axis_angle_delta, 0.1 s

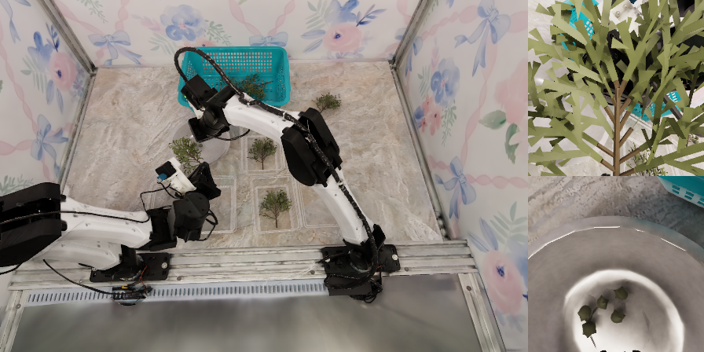R 377 125 77, 28 37 -88, 49 -85 -20, 13. L 222 103 144, 98 -11 -16, 2 -78 63, 7. Camera -169 -39 838, 46 -2 -89, -4 -100 0

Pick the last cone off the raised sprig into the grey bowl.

right position: 0.4 0.6 -1.5; rotation: -0.24 -0.54 0.80 3.1; gripper: 0.0
left gripper: 0.0
